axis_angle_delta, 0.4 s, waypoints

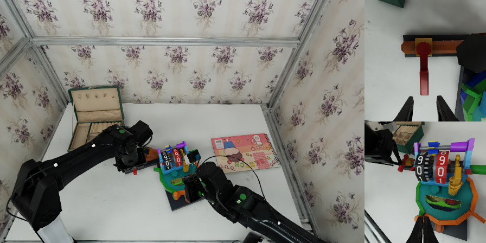R 210 -85 177, 56 55 -62, 52 -82 -25, 0. L 294 116 112, 16 5 -99, 34 -94 0, 30. Camera -113 -62 867, 65 -1 -76, 0 -100 2

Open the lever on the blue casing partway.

right position: 0.0 0.0 0.0
left position: 0.4 0.2 -1.9; rotation: -0.95 0.05 -0.30 0.2; gripper: 3.0
